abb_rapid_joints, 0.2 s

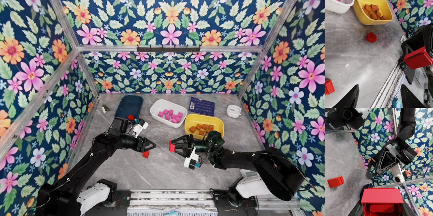R joints 37 79 21 61 -53 -74, 182 -4 211, 0 100 1, 24 -1 97, 47. L joints -17 59 42 -35 49 -8, 201 109 186, 14 -83 -54, -52 -52 67, 66. Camera -152 50 875, 65 0 -76, 0 -100 0
T_ROB_R: MoveAbsJ [37.5,78.6,21.0,60.9,-53.0,-74.1], vmax, fine, tool0;
T_ROB_R: g_MoveTo 46.9;
T_ROB_L: MoveAbsJ [-16.8,59.5,42.2,-35.2,48.7,-8.1], vmax, fine, tool0;
T_ROB_L: g_MoveTo 65.6;

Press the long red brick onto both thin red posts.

T_ROB_R: MoveAbsJ [37.5,79.9,20.2,61.6,-53.4,-74.1], vmax, fine, tool0;
T_ROB_R: g_MoveTo 0.5;
T_ROB_L: MoveAbsJ [-16.5,60.5,42.9,-33.3,55.0,5.0], vmax, fine, tool0;
